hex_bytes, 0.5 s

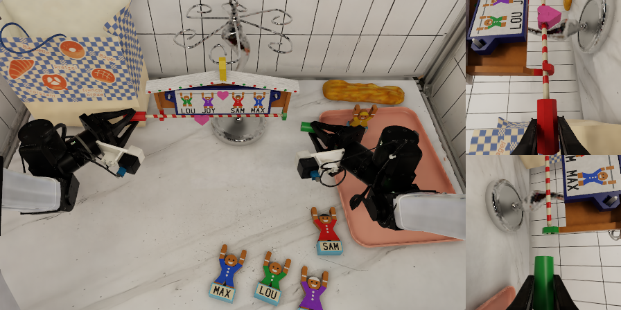R 180 569 445, -58 19 79, 4 -97 26, 21. L -215 568 475, 69 4 72, -1 100 -4, 20. Camera 714, 1 83 56, 100 -1 0

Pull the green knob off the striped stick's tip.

6FC6F66C9A9C7D1AD5FFF76F7E87307FE838802FFF
